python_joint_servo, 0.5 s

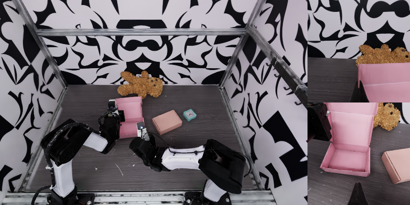R joints 63 92 43 11 40 27, 278 -2 123, 84 24 -48, 27 -96 0, 0. L joints -33 112 40 73 -38 1, 442 142 156, 100 8 -2, 8 -100 -3, 0. Camera -120 -52 878, 63 -2 -78, -1 -100 1
right.servo_j([1.094, 1.612, 0.754, 0.190, 0.691, 0.469])
right.gripper.move(0.000)
left.servo_j([-0.579, 1.956, 0.696, 1.275, -0.656, 0.016])
left.gripper.move(0.000)

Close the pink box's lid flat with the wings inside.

right.servo_j([1.094, 1.612, 0.752, 0.194, 0.698, 0.468])
left.servo_j([-0.580, 2.000, 0.699, 1.321, -0.658, 0.016])
